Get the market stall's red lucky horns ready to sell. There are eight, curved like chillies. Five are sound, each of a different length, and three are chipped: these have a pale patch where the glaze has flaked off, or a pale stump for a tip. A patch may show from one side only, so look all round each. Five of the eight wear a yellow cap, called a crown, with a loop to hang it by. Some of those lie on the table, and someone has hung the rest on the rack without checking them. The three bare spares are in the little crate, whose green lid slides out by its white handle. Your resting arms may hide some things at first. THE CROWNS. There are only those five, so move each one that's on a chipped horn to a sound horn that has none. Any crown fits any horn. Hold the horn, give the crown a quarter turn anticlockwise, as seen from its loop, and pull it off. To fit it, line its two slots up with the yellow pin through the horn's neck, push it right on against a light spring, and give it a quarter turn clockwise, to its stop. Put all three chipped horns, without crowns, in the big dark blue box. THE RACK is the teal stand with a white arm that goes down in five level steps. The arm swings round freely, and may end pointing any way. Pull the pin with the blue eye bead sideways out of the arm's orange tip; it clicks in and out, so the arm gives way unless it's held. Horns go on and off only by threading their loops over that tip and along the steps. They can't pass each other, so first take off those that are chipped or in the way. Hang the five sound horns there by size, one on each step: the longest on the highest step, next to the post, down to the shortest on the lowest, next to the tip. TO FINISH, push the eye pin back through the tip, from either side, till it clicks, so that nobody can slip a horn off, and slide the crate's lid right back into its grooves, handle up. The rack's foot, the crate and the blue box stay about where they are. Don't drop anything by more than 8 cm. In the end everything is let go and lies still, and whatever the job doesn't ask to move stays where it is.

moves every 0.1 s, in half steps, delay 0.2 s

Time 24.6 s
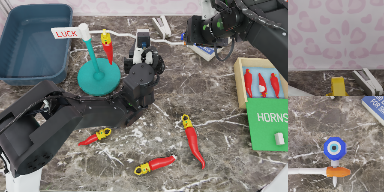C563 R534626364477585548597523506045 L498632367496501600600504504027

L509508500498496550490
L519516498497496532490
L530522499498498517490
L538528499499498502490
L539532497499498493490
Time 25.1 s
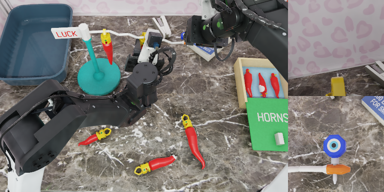C563 R534626364477585548597523506045 L499633368494501600596526506027

L527528495499498493490
L523518494500498487490
L521510495502496483490
L523508494501496480490
L524508492500498482490
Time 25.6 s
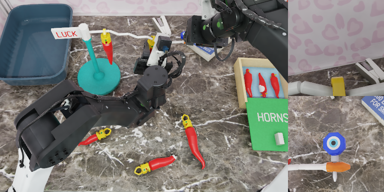C563 R534626364477585548597523506045 L505637368495502600597524505027

L522510491499498484490
L521512493501498485490
L523514494501498485490
L520514492499500488490
L513510491500500491490
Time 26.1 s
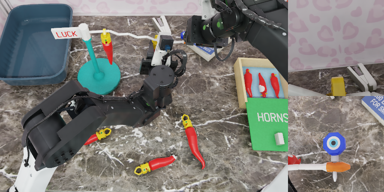C563 R534626364477585548597523506045 L509636368494501600599514506027

L508508493
L505506494
L505506494
L505506494
L504506496
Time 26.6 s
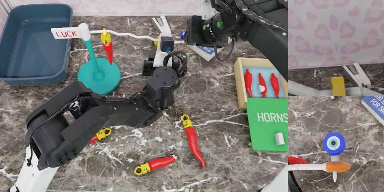C563 R534626364477585548597523506045 L510637368495501600599510505026

L504506497
hold
hold
hold
hold
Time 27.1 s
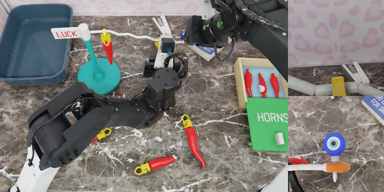C563 R534626364477585548597523506045 L511638367494501600599509506026

R495504524506502501500
R490508548514506503500
R487518563517508502500
R487526567515508501500
R491522549511508501500
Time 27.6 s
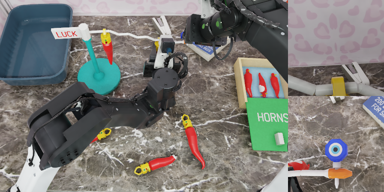C563 R533627366476583550597524507045 L511638367494501600599509506026

R491520540507506499500
R492516534506506501500
R492518534506506501500
R492516530506504501500
R492512525504504500500
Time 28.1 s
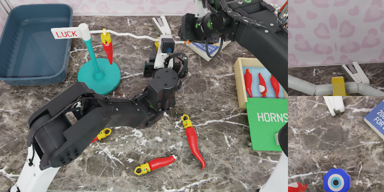C563 R532632373477581554597523506045 L511638367494501600599509506026

R495512520
R496516518
R496518518500504500500
R494518517
R496514513
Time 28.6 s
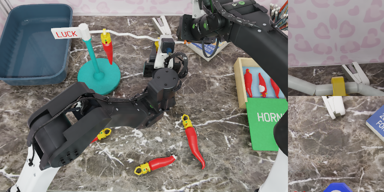C563 R531635376477581554597523506045 L511638367494501600599509506026

R496506513
R496498512
R496496512
R497498510
R497498510
R497498510
R498498508
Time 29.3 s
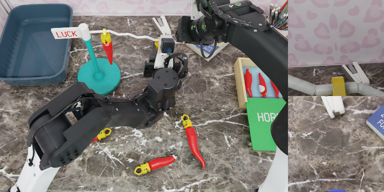C563 R531637377478581554597523505045 L511638367494501600599509506026

R499496506
R500492504
R500490504
R499492502
R500496500
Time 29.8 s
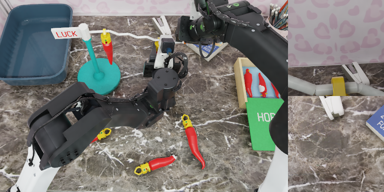C563 R530638378478581554597523504045 L511638367494501600599509506026

hold
hold
hold
R501500498500500500460
R501500498500500500460
R501500498500500500474
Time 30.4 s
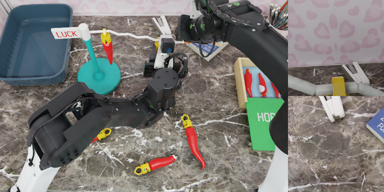C563 R530637378478581555597523504036 L511638367494501600599509506026

R501500498500500500474
R501500498500500500474
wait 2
R497488510517500502490 L501500498
R497476521534498503490 L500500496
R498484517528496503490 L501500494
R497494514514494498490 L500502491
R497496519506494496490 L500502491
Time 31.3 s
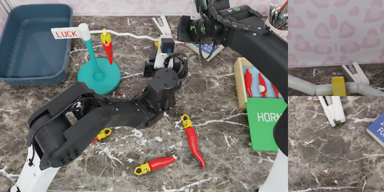C563 R530637378478577560597524505027 L511638367494501600599509506027

R499496524505494498490 L501502489
R498496530505496498490 L502502492
R497496537 L502504492
R498496541 L501504494
R498496541 L502504496
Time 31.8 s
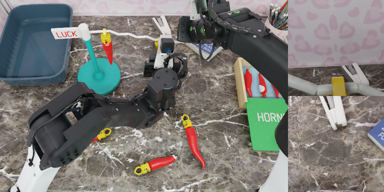C563 R530636380477576561597523508027 L511637367494501600600508506027

R498496539 L501504498
R497496537 L500504500
R501498530 L498504504
R504500524 L497504505
R505502522 L497502505
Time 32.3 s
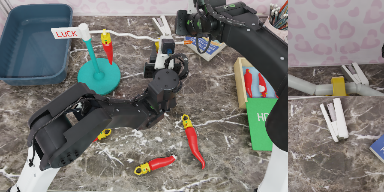C563 R529636386477574563597522509027 L511637367494501600599508506027

R503504521 L497504505
R505506518 L497502505
R505508512 L497502505
R506508505 L497502505
R507508504 L498502504
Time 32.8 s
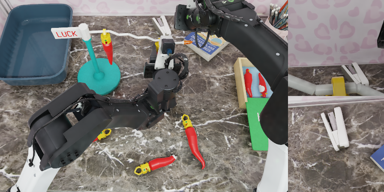C563 R528635390477573565597522509027 L511638367494501600599508506027

R505506503
R504506504
R504506504
R504506504
R502506501
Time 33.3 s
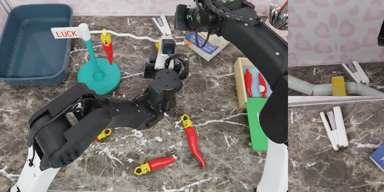C563 R529635390478574564597522509027 L511638367494501600599509506027

hold
hold
hold
hold
R506494492502486501490 L497498501
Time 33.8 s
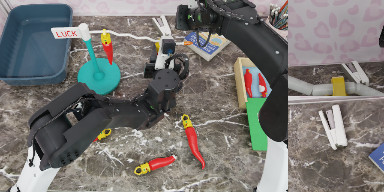C563 R529636390477574563597522509027 L511638367494501600599509506027

R514490480500470500490 L493498501
R538482468500456500490 L493498501500500500516
R559470453500450500490 L494498499500498500516
R548462452500458500490 L491498500500498500515
R545446449504456502490 L491498500
R543444445503452504490 L491498500
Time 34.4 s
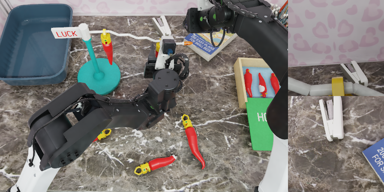C563 R537637388467576556594522525027 L512638367495501600599509505041

R532450449503456504490 L491498500
R544444451504454504490 L490496484501496498500
R550438449507452504490 L489492468502494496500
R532444453506458505490 L491486469503494495500
R529464450504458504490 L502472447506498492500
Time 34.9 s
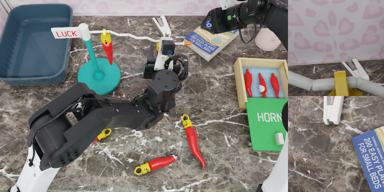C563 R549632383455576547586523546027 L511640366494503600599511506042

R524486443501454503490 L511458427509502487500
R512496448498458504490 L510456431509502487500
R510510447499456502490 L508464430508514484500
R510526443499452502490 L502476432507526486500
R501546431497446501490 L491494442504536488500
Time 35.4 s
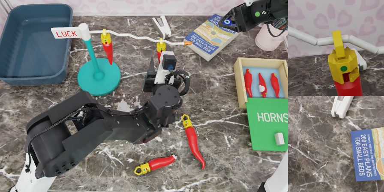C563 R558625378446574540574519565027 L512642356496504600599512503042

R492556425499442502490 L490500457504542487500
R485566417496440503490 L493494474504532488500
R480574410494440504490 L491490487504522488500
R483556427493456505490 L497476496504512487500
R484556425491458505490 L501468498506508487500
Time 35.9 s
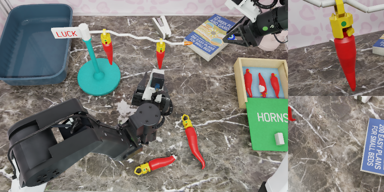C563 R560633368439575524551514585027 L507649346514507599598515485042

R485556421491454505490 L505464498507504486500
R487546431490464506490 L505466498506504487500
R487554427488460505490 L503468499506502487500
R486560420488456505490 L503470499505502489500
R489548428487466505490 L500472500504500491500
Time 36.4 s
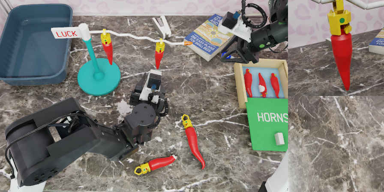C563 R559643359436577508527512595027 L506649346517507598597513482042

R488556420486462502490 L500482500504500493500
R491560415487456500490 L500494500
R492548425487464500490
R491556420485460499490 L500506500
R487560413485456499490 L500506500
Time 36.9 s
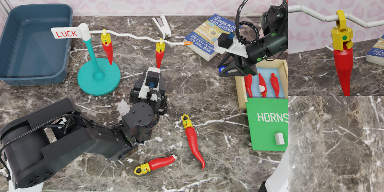C563 R559653351436577494505511599027 L506645346518503598598508482042

R488548420483466498490 L500506500
R487558422480468499490 L500506500
R489566428483470498490 L500506500
R489554437483476498490 L500506500
R489554450482486500490 L500506500
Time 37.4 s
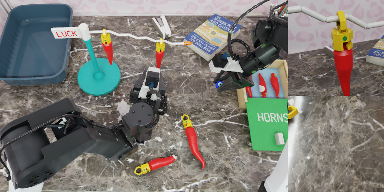C563 R558663342440578481484512598027 L506644346518503598598508482042

R492548462484496501490 L500506500
R493544461482500500490 L500506500
R493542456479500501490 L500506500
R493526461481500502490 L500506500
R494514463482500500490 L500506500
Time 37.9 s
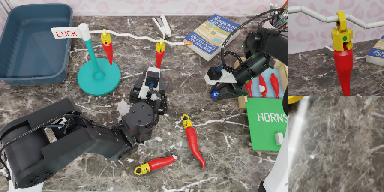C563 R557673339442578476478514597027 L506644346518503598598508482042

R494506463482500500490 L500506500
R493502461481500502490 L500506500
R494502459481500502490 L500506500
R494502459479500501490 L500506500
R494500463482500500520 L500506500
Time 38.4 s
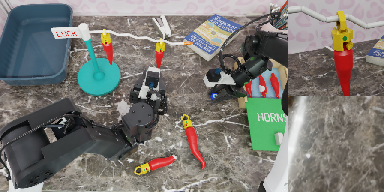C563 R557675339442578476478514597027 L506644346518503598598508482042

R495496473487500500520 L500504500
R496496480491500500517
R496496489493500501500
R500498496
hold
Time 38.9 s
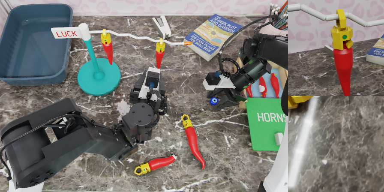C563 R556675335442576470478521595046 L506645346518504598598508482042

hold
R500500504
R500484500500500500500
R498466495496500500500
R500468496
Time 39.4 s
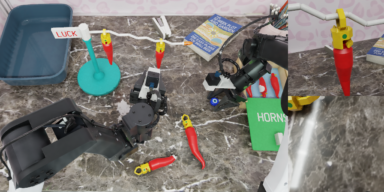C563 R556675334442575468477522595046 L506645346518504598598509482042

R500458500
R499456502
R500452504
R499452506507500499500
R499452506509500500500
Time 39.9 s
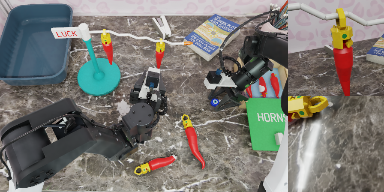C563 R556672332441573465478527594046 L506645346518504598598509482042

R501452507509500500500
R501452512512500499500
R501454516514500498500
R501456516516500499500
R501460516516500499500
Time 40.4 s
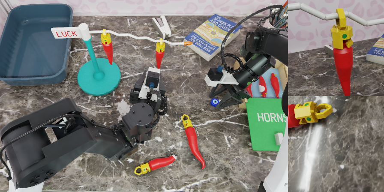C563 R556668332441573464478528593046 L506645346518504598598509482042

R500466513513500500500
R501470512512498499500
R501472512512500499500
R500474509512500499500
R500474509512500499500
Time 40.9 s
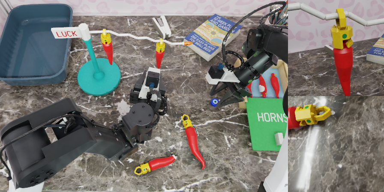C563 R556666333442574466478526594046 L506645346518504598598509482042

R501478507509498500500
R499486506507500499500
R500496504
hold
hold
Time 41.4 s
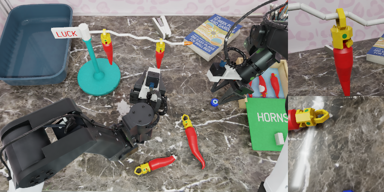C563 R556662334442575469478522595046 L506645346518504598598509482042

hold
L509502518500502496500
L520502537500504491500
L526504555502504487500
L531500564503504486500
L528498561502506487500
L527496554501506489500
L522494537500506491500
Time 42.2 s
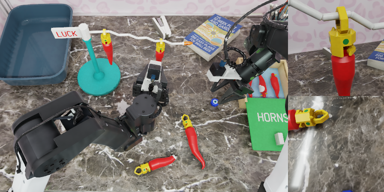C563 R556662334442575469478522595046 L508647352518503598598505482042

L522496533501504494500
L518498531500504496500
L517498533
L512498530
L512496526
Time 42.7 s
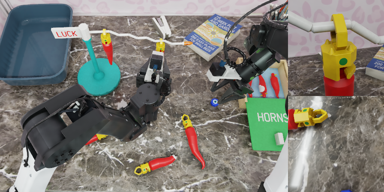C563 R556663335442576470478521595046 L511647361519502598598502481042

L513494524502502496500
L511492523
L510492525
L507492521503500495500
L508492515
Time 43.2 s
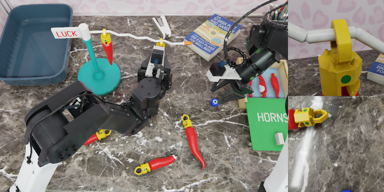C563 R556663334442576470478521595046 L512647365519502598598501481042

L508494511
L507494508
L507492508
L508492506
L506494505
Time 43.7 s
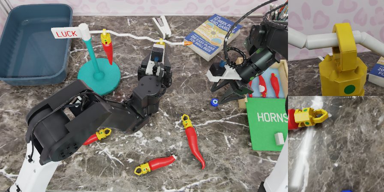C563 R556663334442576470478521595046 L512647366518502598598501482042

L503496504
hold
hold
hold
hold
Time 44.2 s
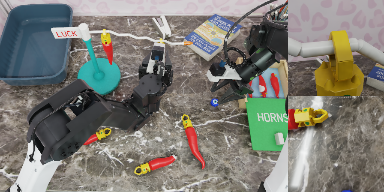C563 R556663334442576470478521595046 L513646367519501598598499481042

R515492492504504497500 L503498499
R529486486510510494500
R545472471514516489500 L503500499500500500460
R561462468520520487500 L501500498500500500460
R553468475517518488500 L501500498500500500474
R541476480513514491500 L501500498500500500474
R530486484507512495500 L501500498500500500474
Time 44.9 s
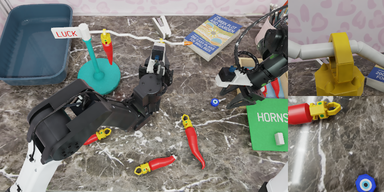C563 R562657328444580479486516598046 L513646367519500598598499481027

R519498489504508497500 L501498498499500506490
R512500499 L499498497499500511490
R508504506 L499496497500500513490
R505506507 L499496497498500517490
R504506504 L498498499497500528490
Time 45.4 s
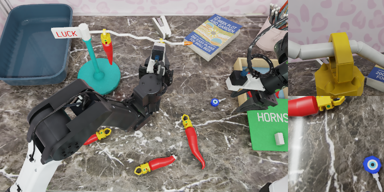C563 R566654324445582486492512599046 L513646367519500598598500481027

R504506504 L495500502496500536490
R504506504 L493500501496500545490
R503504504 L490500502495500551490
R502504501 L500506500495500547490
L511512501494500539490
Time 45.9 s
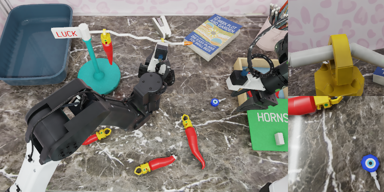C563 R567654325445583487493511599046 L512646368518502598598512482027

L522516500496500522490
L529518501497498510490
L545516500497498487490
L558512500499498470490
L564502501500498455490
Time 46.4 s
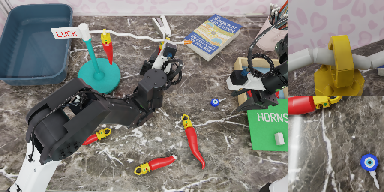C563 R567654325445583487493511599046 L515647369518506598595524481027

L566494501502498447490
L552494499503498463490
L539494497501498480490
L530492497502496492490
L532496498
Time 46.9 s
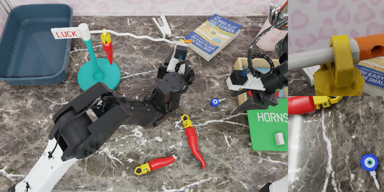C563 R567654325445583487493511599046 L528650370519502598598504480027

L535500497
L533502496
L533502496
L532500498
L530498497
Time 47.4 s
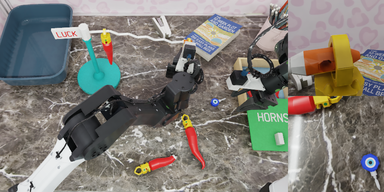C563 R567654325445583487493511599046 L535649371519500598598501481027

L529498496
L528486476501498498490
L528474456502500496490
L513466433504506493490
L498454419504510491490
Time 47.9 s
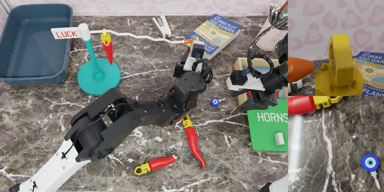C563 R567654325445583487493511599046 L541648370519500598598500481027

L478436413506512487490
L479410443512508481490
R486490502501504507500 L473392446514510476490
R470480503503510513500 L462398441513514478490
R455468505506514519500 L450416426509518482490
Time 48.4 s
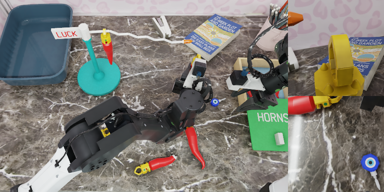C563 R567654325445583487493511599046 L540650356525503597597503475027

R460468509507514517500 L468424442509516482490
R445448511514514522500 L473422442509516482490
R429434508518516527500 L467428435509518482490
R416424503520520532500 L451434422507518486490
R432434507518516527500 L467434441508514484490
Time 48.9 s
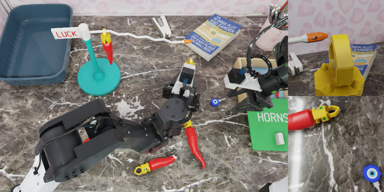C563 R562653324439578490500513599046 L532643346533500594594500467027

R433434509519516529500 L468428442509514482490
R429436508518516531500 L464434438508516484490
R420428500521514535500 L449440423506518487490
R437432507520510528500 L464440442507514486490
R436428508520512528500 L466438443507514486490
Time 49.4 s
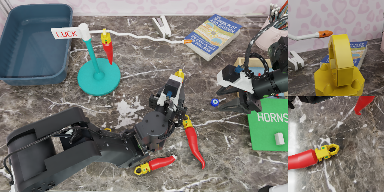C563 R550645322428570501508507599046 L523640334541500591591499459027

R429430503519514529500 L461444438506516487490
R420428494518514531500 L450454429505518489490
R415416496521518535500 L459450439506514487490
R415410505523522536500 L469454454506510487490
R420414508523522536500 L477462464505508489490
